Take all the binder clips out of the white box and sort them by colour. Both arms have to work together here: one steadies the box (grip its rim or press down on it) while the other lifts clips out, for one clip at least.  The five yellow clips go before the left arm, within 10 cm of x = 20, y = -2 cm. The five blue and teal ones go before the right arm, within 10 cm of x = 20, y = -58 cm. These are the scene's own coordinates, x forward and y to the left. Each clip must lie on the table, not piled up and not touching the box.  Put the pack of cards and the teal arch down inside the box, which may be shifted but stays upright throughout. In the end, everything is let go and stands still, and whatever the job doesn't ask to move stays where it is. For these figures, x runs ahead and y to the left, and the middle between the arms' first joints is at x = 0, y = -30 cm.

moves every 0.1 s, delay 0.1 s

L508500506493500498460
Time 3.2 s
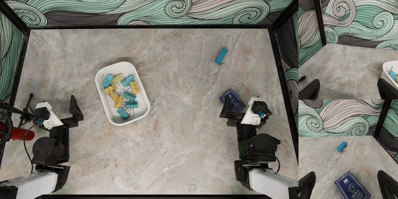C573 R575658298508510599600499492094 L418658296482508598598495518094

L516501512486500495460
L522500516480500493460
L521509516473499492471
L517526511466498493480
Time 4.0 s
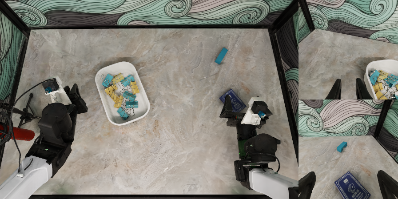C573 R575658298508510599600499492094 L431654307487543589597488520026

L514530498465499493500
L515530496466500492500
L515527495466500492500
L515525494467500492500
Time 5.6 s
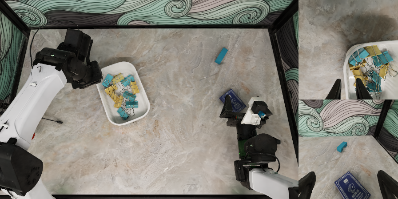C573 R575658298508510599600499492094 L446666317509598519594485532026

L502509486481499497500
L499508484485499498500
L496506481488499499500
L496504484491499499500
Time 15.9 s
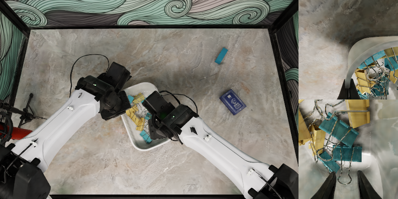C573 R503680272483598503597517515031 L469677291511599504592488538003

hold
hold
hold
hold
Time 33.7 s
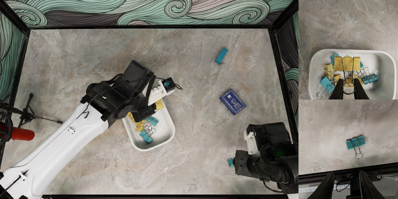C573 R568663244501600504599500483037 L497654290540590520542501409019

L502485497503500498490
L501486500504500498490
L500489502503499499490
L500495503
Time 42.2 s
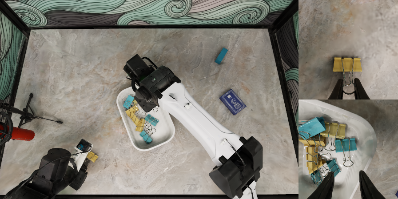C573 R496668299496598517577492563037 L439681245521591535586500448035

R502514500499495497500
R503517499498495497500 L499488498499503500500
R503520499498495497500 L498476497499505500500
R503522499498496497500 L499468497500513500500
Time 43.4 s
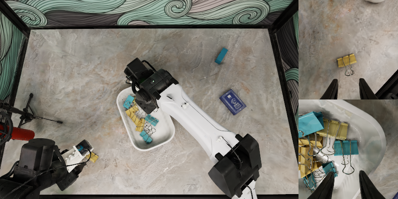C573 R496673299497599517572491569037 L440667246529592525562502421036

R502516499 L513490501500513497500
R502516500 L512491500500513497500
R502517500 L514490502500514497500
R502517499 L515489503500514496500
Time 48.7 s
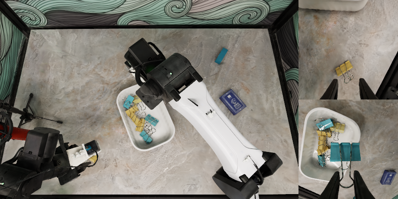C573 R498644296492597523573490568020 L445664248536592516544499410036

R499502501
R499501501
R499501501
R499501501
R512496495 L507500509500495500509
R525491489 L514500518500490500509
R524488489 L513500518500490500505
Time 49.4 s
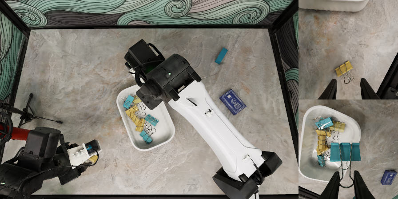C573 R500648294495598519573491568020 L447664249535592517546499411044

R529477489503499503490 L512500522501487500500
R532476489504498505490 L512500524501485500500
R540483483502497503490 L517499528502484500500
R528485488502497503490 L512499523502487499500
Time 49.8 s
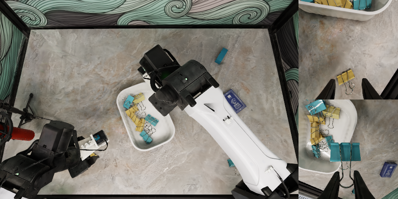C573 R511645290495598519574491567020 L451665255532593519555498416044

R526489489502496503490 L511499523502487499500
R527496488502496503490 L511499523502486500500
R536501482500496503490 L515499526501485500500
R528495487502497503490 L511499521501488500500
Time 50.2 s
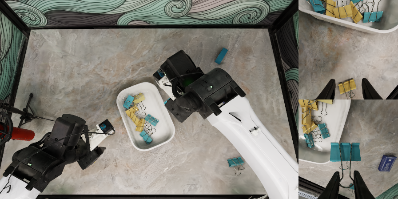C573 R522646285496598517574492567020 L456665261530593523564498423044

R526494489503496504490 L510499521502487500500
R526498488503496504490 L511499521502486500500
R533506482501496503490 L514500524501485500500
R526501488501496503490 L509500520501487500500
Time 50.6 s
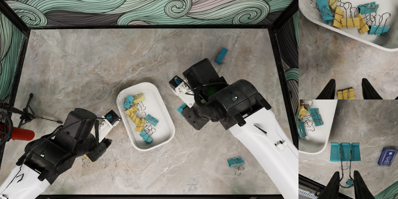C573 R532648280495598517574493567020 L460665266527593526572498431044

R524500489502496503490 L509500520501486500500
R524503488502495503490 L510500520502485500500
R529507484501495503490 L512501522501485500500
R533507483501496503490 L512501524501483500500
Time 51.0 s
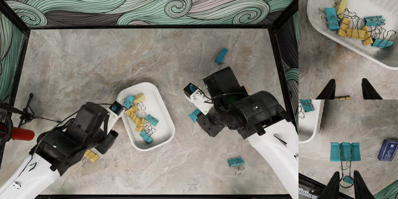C573 R542652276494599516575494566020 L465665271524593529580498440044

R533506484502495503490 L512501525501481501500
R525505486501494503490 L510501521502484501500
R525506486501494502490 L510501521502482501500
R527508485501494503490 L509502522501480501500
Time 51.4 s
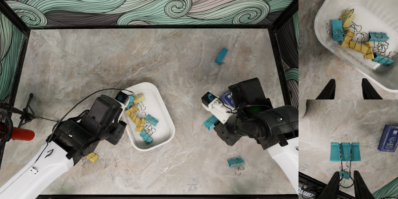C573 R553655272493599515575495566020 L469665278519593533588498453044

R521506487501494502490 L507501519501483501500
R522505486500494502490 L506503518500482501500
R522505487501494503490 L506504518500480502500
R526509483499494503490 L509504520500478502500
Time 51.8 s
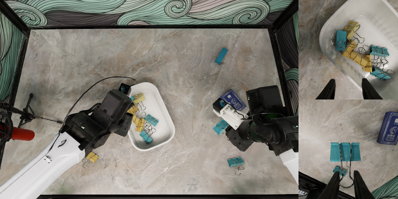C573 R562658268493599514574496567020 L474665284515592536595497468044

R529509482499495502490 L509505520499477503500
R523509485500493502490 L505505517499476503500
R521510485500492503490 L503505517499475503500
R518511486500493503490 L501506515499475504500
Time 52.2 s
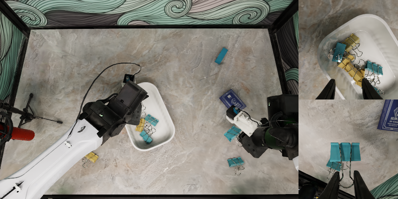C573 R573663263493599512575498566020 L480665291508592538599496488044

R516512488500493503490 L500506513498475504500
R512513490500493503490 L499507512498475504500
R510514491500493503490 L498507510498475505500
R507515493500494503490 L497508509498475505500
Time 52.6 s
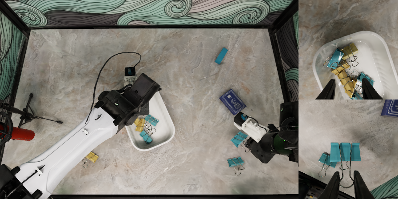C573 R579668259492599510574500567020 L484664297500592539599495510044

R505515494500494503490 L496508508497476506500
R501511496500495503490 L493508503497481506500
R499511498500496503490 L491508502497483506500
R498511498500496503490 L490508500497484506500
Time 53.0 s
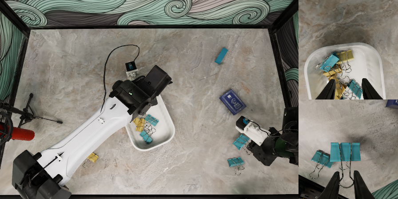C573 R582672258492599510573499569020 L487664300494592538595494529044

R498511497500497503490 L491508501498485506500
R498509497500497503490 L491509500498488507500
R497508497500497503490 L491510499497490507500
R496508497500498503490 L492509500497491507500
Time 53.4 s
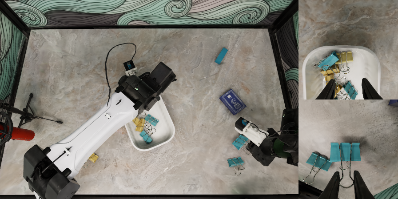C573 R582675258492599510572498569020 L488664302490593536591494540044

R496509497499498503490 L493509501498491507500
R496509497499498504490 L492509500498491507500
R496506497499498504490 L490509498498494507500
R496504497499498503490 L489508497498496507500
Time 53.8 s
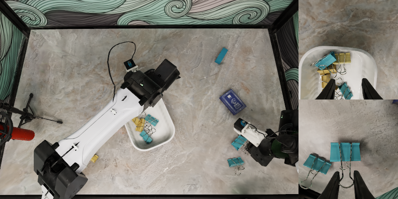C573 R583677258492599510572499569020 L489664304487593535588494547044

R495501497499498503490 L488508496498498507500
R495501497499498503490 L489508497498498507500
R495501496499498503490 L490508497498499506500
R495501496499498503490 L490508498498499506500
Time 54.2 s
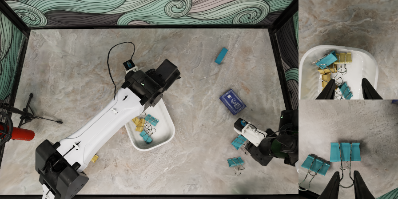C573 R583677258492599511572498569020 L488665303486593534587495549044

R495501496499498503490 L492507498498499506500
R496500497499498503490 L493506498498500505500
R498500497 L496503499
R499500497
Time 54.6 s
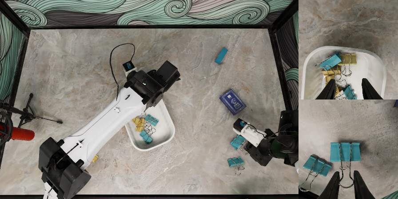C573 R582677258489599511571500571020 L486667302481593532587501549044

R499500498 L500498501
R500500498 L501498501
R500500499
hold
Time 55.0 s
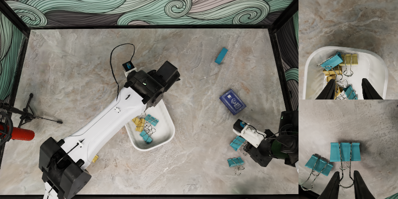C573 R581678257489599510570501571020 L486667303480592533587501549044

hold
hold
R501500501500501499518 L500503500
R501500501500501499518 L499507500
R501500501500501499516 L498510501499500499500
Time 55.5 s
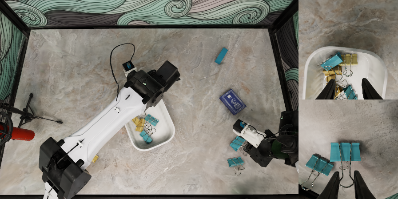C573 R581678257488599510570501571036 L486667303481592533587501549044

L498513500
R501490501500506499500 L499513500
R501480501500512499500 L500514500499500498500
R502473501500519499500 L500513500
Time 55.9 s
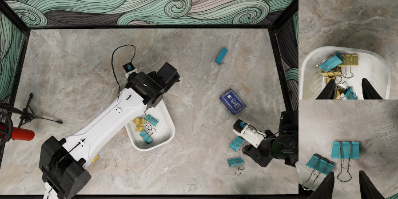C573 R581677257488599509573503568037 L486670302480593532587502549044

R502470502501524498500 L500513500
R498472501501527498500 L499512500
R495475500500528499500 L499511501
R496481500500522499500 L499508501
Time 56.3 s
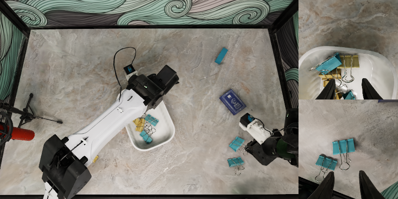C573 R580669258491599512586502551037 L486673302480593532587502549044

R496485501500522498500 L500507501
R495488502501521497500 L499508500
R494488504502520497500 L498509500
R497488505503516497500 L498508499
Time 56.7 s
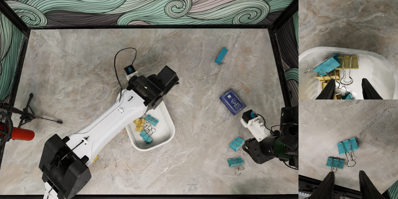C573 R577667258493599511594503534037 L486674303481592533587501549044

R499488506503515497500 L498507500
R498489506503515497500 L497508499
R496489506503515497500 L497509499
R496490506503516497500 L497509499
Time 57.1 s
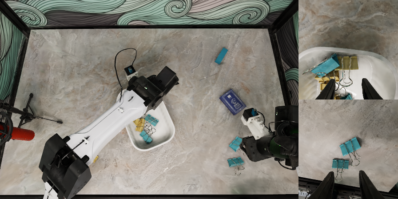C573 R575666258495599511598503522037 L486675303481592533587501548044

R498490506504513497500 L498507500
R501490506504509497500 L498506500
R503491506504506497500 L497506500
R504491506505504497500 L497506499
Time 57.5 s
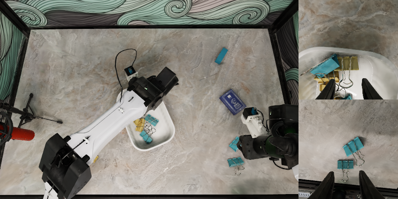C573 R574666258496599510599503513037 L487675303481592533587500548044

R504491506505502497500 L497506499
R503491506505501497500 L498505499
R502492505504501498500 L500502499
R502495503503500498500
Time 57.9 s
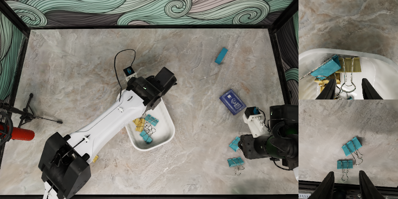C573 R574664259498599513599501511037 L486677303481593532587501549044

R501499501
hold
hold
hold
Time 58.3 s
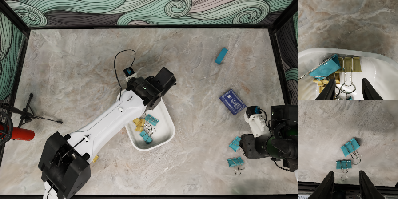C573 R575664259499599514599500511037 L486677303482593531587500549044

L500498500
hold
hold
hold
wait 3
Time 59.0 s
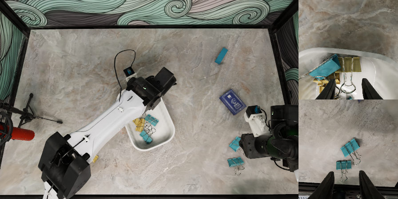C573 R575664260499599515599500511037 L486677303482593531587500549044

hold
hold
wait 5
L500499500500500500460
L500499500500500500460
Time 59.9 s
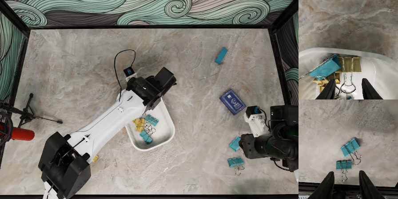C573 R575664260499599514599500511037 L486677303482593531587500549024

L500498500500500500476
L500499500500500500480
L500499500500500500480
L500499500500500500480
L509495499
L518491498
